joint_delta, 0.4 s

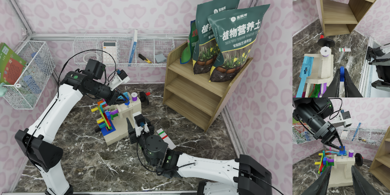R joints 66 72 40 35 41 -3, 258 -3 294, 90 43 2, 42 -91 1, 49. L joints -23 106 118 -70 38 21, 351 39 299, 13 -73 -67, -85 -43 31, 7. Camera -122 -55 879, 64 0 -77, -1 -100 -1

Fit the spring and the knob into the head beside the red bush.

R486606537441528535499 L537541548525434583493
